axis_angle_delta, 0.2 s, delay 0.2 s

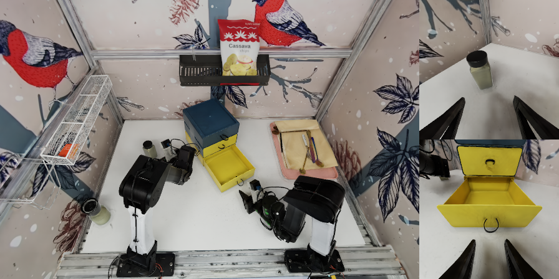R 272 -87 41, 83 44 -34, 47 -88 1, 49. L 438 289 72, 67 65 -35, 65 -75 -14, 78. Camera -133 85 883, 64 -2 -77, -2 -100 1

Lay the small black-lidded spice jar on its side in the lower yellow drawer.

right position: 0.0 0.0 0.0; gripper: 4.9
left position: 1.2 1.1 0.6; rotation: -0.10 -0.79 0.61 10.4; gripper: 7.9
